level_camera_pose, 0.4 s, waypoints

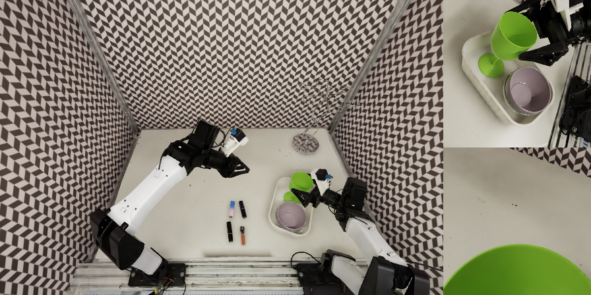R 305 721 400, -66 29 69, 73 2 69, 94. L 64 571 376, 83 56 7, 38 -45 -81, 26. Camera 876, -1 77 63, 100 2 0
R576680350434529569573502569094 L516643344583556507538455419026

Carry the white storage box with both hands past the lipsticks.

R579670349450539578586515548094 L524655346573567516555457428026
